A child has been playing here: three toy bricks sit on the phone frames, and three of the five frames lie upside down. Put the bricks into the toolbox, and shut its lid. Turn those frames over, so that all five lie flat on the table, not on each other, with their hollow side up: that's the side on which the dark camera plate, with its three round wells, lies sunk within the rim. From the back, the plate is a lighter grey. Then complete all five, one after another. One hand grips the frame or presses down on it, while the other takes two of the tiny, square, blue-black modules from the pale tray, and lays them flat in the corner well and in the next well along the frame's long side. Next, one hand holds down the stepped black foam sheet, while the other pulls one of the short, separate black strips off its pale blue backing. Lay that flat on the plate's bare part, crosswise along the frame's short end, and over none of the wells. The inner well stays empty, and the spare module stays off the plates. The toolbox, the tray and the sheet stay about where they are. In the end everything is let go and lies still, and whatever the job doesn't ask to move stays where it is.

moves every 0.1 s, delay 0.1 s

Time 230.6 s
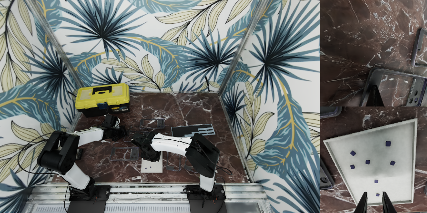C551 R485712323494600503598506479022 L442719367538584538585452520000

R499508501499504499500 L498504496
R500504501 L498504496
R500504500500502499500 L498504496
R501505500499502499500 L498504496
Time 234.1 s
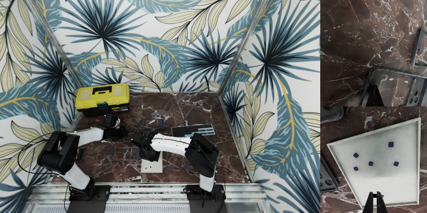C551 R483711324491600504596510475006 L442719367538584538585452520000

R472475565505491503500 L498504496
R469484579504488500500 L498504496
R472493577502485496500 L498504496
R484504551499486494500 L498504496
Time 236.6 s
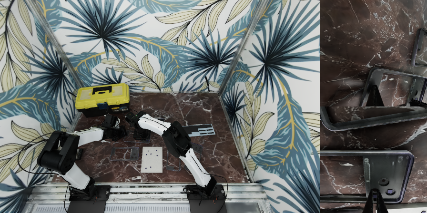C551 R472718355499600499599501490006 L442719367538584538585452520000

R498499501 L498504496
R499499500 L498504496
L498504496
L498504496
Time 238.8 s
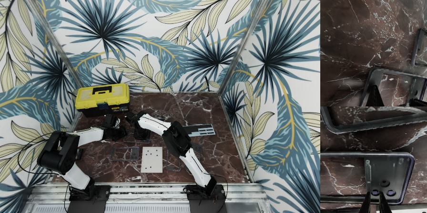C551 R471718356499600500599501490013 L442719367538584538585452520000

L498504496
L498504496
R498482502502500503500 L498504496
R496466503505500506500 L498504496
R495451505508500509500 L498504496
R494438507510500512500 L498504496
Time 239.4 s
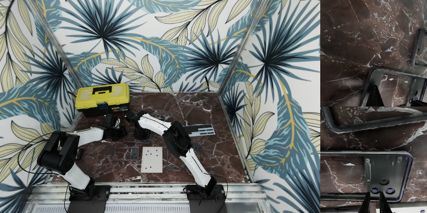C551 R472717356499600500599501490013 L442719367538584538585452520000

R515447509509507511500 L499500499500500500500
R538464511507514507500 L501496501502500499500
R565486513503523504500 L501486503505500499500
R576497518502529503500 L501477504508500498500
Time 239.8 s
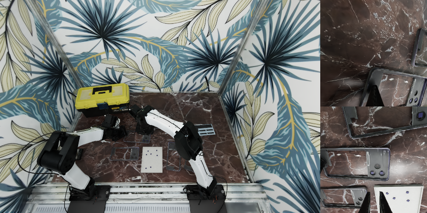C551 R478701358490599509598512484013 L442719367538584538585452520000

R578501520502531503500 L502467507511500497500
R576499521504531503500 L503458509514500496500
R574499521504531504500 L506454512516501495500
R575499520504531503500 L507455512516501495500
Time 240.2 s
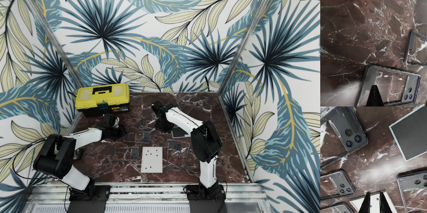C551 R507702362494599510588510453013 L442714367538582543585451518000

R577500519504531503505 L531462511516509499500
R577501518504531503505 L555466511516517504500
R578502517503530502500 L578468513518524507500
R577502518503530502500 L586469518519527509500
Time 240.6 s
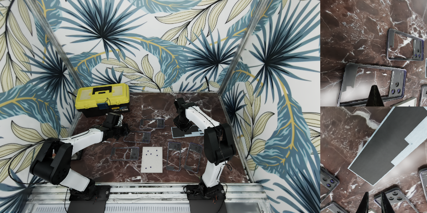C551 R535703367497599512566511426017 L453707367542579545587452504000

R577502517503529502500 L584475517519527510500
R577503516502529502500 L583478516519527511500
R577505516502529502500 L583478515520527510500
R576506519502529503500 L584477515520527510500
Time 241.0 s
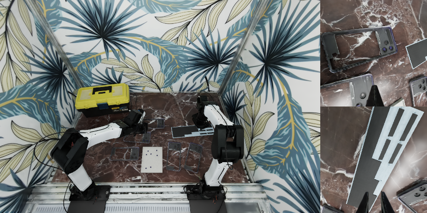C551 R560703370501599514542512410018 L478705369546578542589461475000

R562514516499524503505 L585476514520528509500
R548520512497520504505 L585476513520528509500
R522530504493511504500 L585477511520529509500
R504537498490506505500 L584479510519529509500
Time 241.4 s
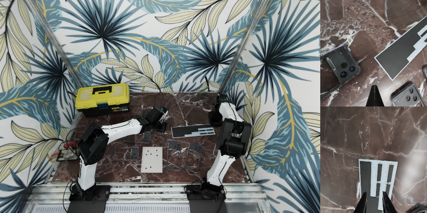C551 R586705375505599513514513402022 L507702371550577540580477445000

R494531496492502505500 L572487508517527509500
R493522498494502504500 L560495506515524508500
R494512500497501503500 L532510503508516508500
R494509500498501503500 L515518503504510507500
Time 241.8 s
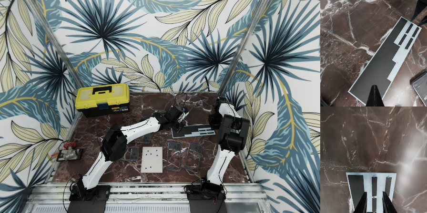C551 R588714373503600504509504401022 L535701372554576537561494421000

R494510500498501503500 L502525502500505506500
R493511499498501503500 L501524504500503504500
R493513499497501503500 L504514506501502501500
R493513499497501503500 L506504508
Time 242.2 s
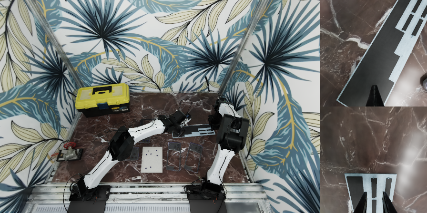C551 R588715373502600503509503400022 L535714370547583531557499418000

R494512499497501503500 L508493509503501496500
R494509500498501503500 L509487509504501495500
R494507500 L509487509504501495500
R494505501 L508490509503501496500
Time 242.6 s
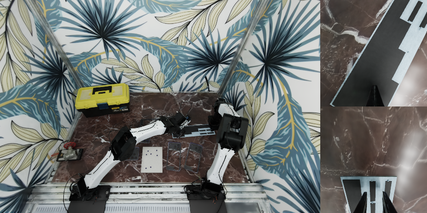C551 R588717373502600501509501400022 L534718369545584530557499418000

R494505501 L508492509503501496500
R495505500 L508492508503501496500
R496504500 L507491508503501496500
R497502500 L508488508503501495500
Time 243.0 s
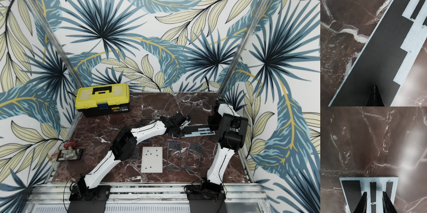C551 R588718373500600501508501400022 L534719369544585529557499418000

R498501500 L508487508504501495500
L508487509504501495500
L508487508504501495500
L508487508504501495500
L508487508503501495500
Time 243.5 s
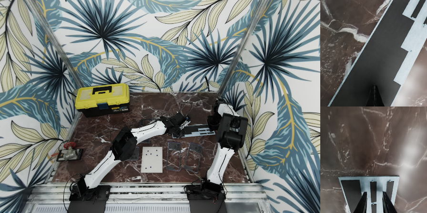C551 R587718373499600501508501400022 L534720369544585530557500418000

L507488508503501495500
L506489506502501496500
L503493504
L501495502
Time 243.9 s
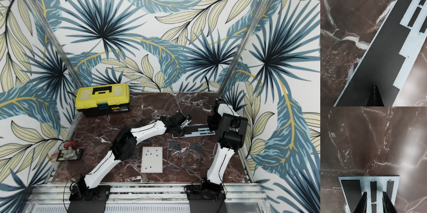C551 R587718373499600501508501400022 L536717371546583532556500417000

L500497501
L500498499
L501498499
L501498498
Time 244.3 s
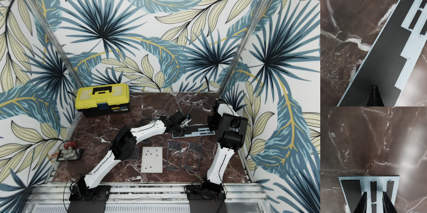C551 R587718373499600501508501400022 L536717372547582532556500417000

L500499499
L500500499
hold
R500504498499500500500 L499505499499499501500
R499509497498500500500 L499510498499499502500
R499512496497500501500 L498513498
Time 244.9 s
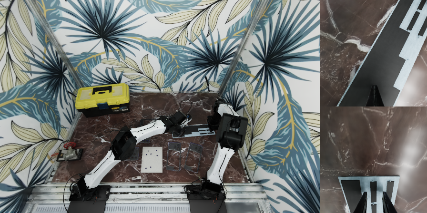C551 R587718373499600501508501400022 L536717372548582532556500417000

R499514495496500501500 L497516498
R499511496497500500500 L496519497
R499511496497500500500 L495522496
R499511496497500501500 L494522495498499503500
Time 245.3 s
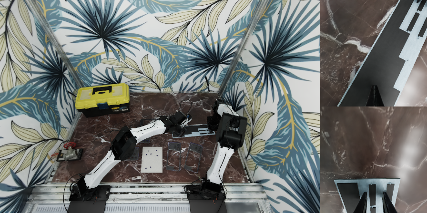C551 R587720373499600499508499400022 L537717372548582532556500417000

R499511496497500500500 L495517496
R499511496497500500485 L497512498
R499511496497500500485 L497512498
R499511493496500501493 L497512498
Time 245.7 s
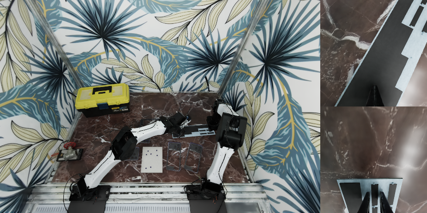C551 R587720374499600500509500400011 L536719371547582531556500417000

R500511492496501501500 L497512497
R500511492496500501500 L497512498
R500511492496501501500 L497510498
R500501494498501500500 L498509497
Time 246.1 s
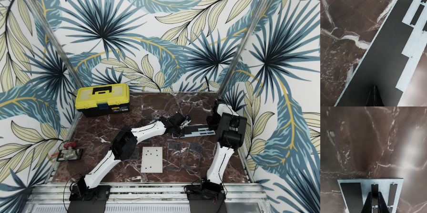C551 R587720374499600500509500400008 L536720371548582531556499417000

R501492496501501499500 L497509497
R501482498504500499500 L497509497
R502473500507501498500 L496509498
R503464502509501497500 L496509497
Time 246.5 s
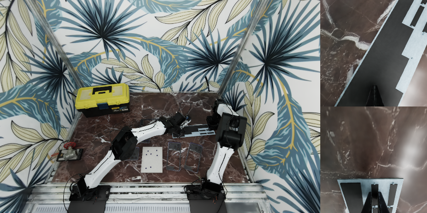C551 R587720374499600500509500400008 L536720372548582532556499417000

R503456506512500496500 L496509497
R504451508514500496500 L495510496498500503500
R504451509514500496500 L495509497498500503500
R503464506511500497500 L495508497498500503500
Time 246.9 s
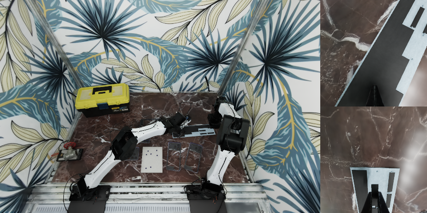C551 R587711375502600508509508401008 L537720372548581532556499417000

R502475504507501498500 L495508497498500503500
R502482504506501498500 L497503497498500503500
R502484503505500499500 L498499499498500503500
R502484504505500499500 L500482500500500500500
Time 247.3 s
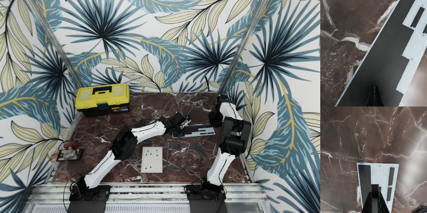C551 R587708375503599511509511401008 L537720372548582532556499417000

R502484504505500498500 L501466501502500497500
R502485504505501499500 L502450501504500495500
R502487504505501499500 L503433503506500492500
R473493500502489499500 L504418504508500489500
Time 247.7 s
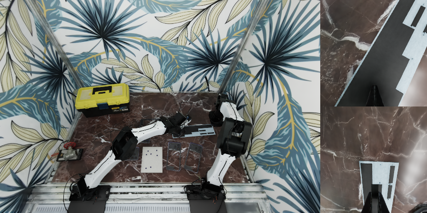C551 R587705375504599514509514401008 L536720371547583531556499417000

R445498496500479499500 L508403507511500485500
R419502491499469499500 L492404503509495483500
R412503489499465498500 L474413498506489483500
R417503490499465498500 L452431490502483484500
